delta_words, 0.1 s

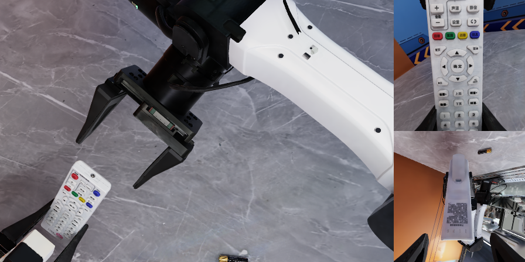R -94 537 152, -64 46 -61, 76 25 -60, 73. L -173 641 94, 58 16 80, 76 25 -60, 49. Camera 768, 0 95 32, 100 0 0

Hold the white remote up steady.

R left 2 down 5 away 2 tipaway 0 close 1 L close 42
